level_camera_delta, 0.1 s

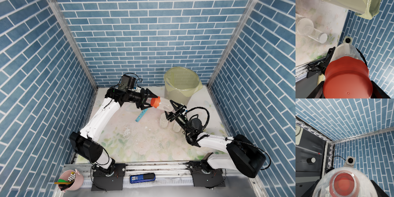R 119 606 436, -62 -30 72, -45 89 -2, 69. L 24 556 430, 87 49 12, 43 -84 33, 64. Camera 903, -1 78 63, 100 1 0

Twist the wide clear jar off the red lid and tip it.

R497497497502497500459 L504502494504502501459
